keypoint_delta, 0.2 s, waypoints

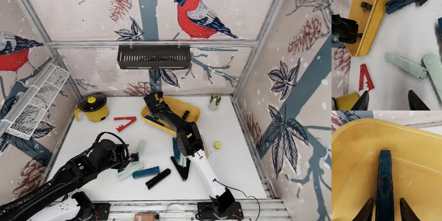R -31 819 701, 14 71 69, 98 -3 -17, 35. L -185 724 354, 41 65 64, 11 66 -74, 51. Camera 869, 0 76 65, 100 0 0

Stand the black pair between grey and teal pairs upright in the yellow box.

R511459481490501500499502500 L533493497479512494467530494
